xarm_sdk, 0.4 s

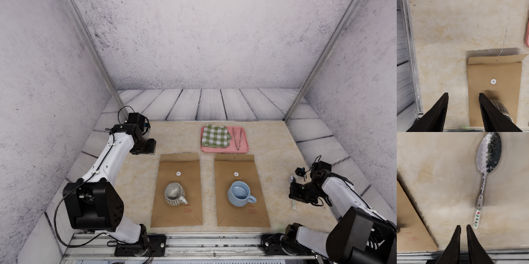R 182 -382 55, 13 7 -99, -27 -96 -10, 9. L 365 311 180, 33 0 -95, -1 -100 0, 50. Camera -61 60 802, 66 0 -75, 0 -100 -1
right.set_servo_cartesian([182.2, -381.6, 55.4, -174.0, -5.9, -16.1])
right.set_gripper_position(84)
left.set_servo_cartesian([364.9, 310.7, 179.6, -179.7, -19.0, -0.6])
left.set_gripper_position(480)

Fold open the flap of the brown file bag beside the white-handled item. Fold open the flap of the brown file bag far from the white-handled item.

right.set_servo_cartesian([190.2, -384.4, 58.3, -174.1, -9.3, -15.2])
right.set_gripper_position(76)
left.set_servo_cartesian([364.9, 310.6, 179.6, -179.8, -19.0, -0.6])
left.set_gripper_position(487)
